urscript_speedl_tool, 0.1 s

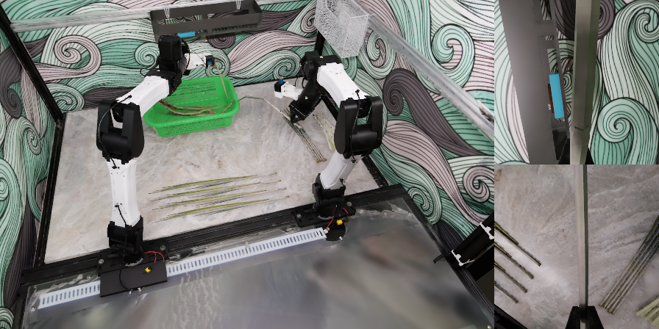R 160 742 848, -28 94 17, 60 4 80, 6. L -220 603 1047, 1 17 99, -7 98 -16, 3. Camera 929, 0 75 66, 100 0 0

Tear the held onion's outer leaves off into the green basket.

speedl(in_tool([-0.031, 0.058, 0.043, -0.14, -0.13, 0.45]), a=5) # right
rq_move(242) # right
speedl(in_tool([0.052, 0.124, 0.073, -0.23, -0.13, 0.13]), a=5) # left
rq_move(254) # left
